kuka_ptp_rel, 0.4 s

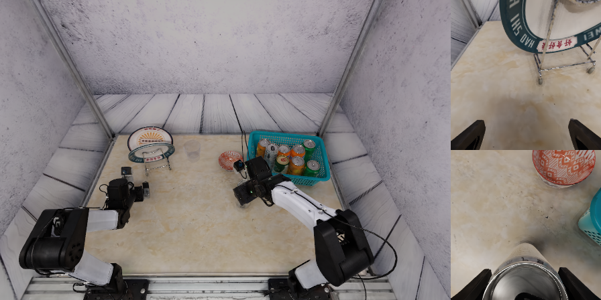R joints 25 84 55 -29 -5 -8, 327 -135 115, 45 30 -84, 56 -83 0, 70. L joints 1 88 24 34 -7 0, 384 329 70, 86 13 -50, 11 -99 -6, 88. Camera -140 -64 884, 66 0 -75, 0 -100 -1

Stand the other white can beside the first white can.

R: PTP_REL {A1 -1.54, A2 -5.99, A3 5.78, A4 -11.34, A5 -1.97, A6 -2.60}
R: GRIP(70.6)
